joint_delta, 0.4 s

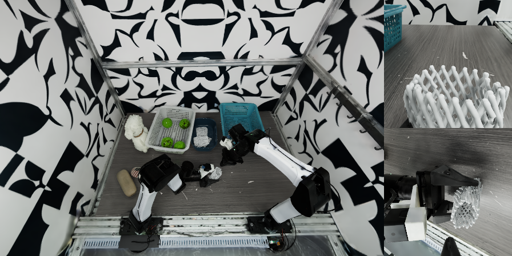R joints 28 89 77 -66 -27 24, 239 -87 170, -6 49 -87, 12 -86 -49, 0. L joints -43 120 33 75 38 8, 231 -66 53, 12 -97 -20, -99 -13 0, 57. Camera -127 63 907, 63 0 -78, -1 -100 0

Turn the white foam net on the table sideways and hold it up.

R500499480509499501500 L500500500500500500501
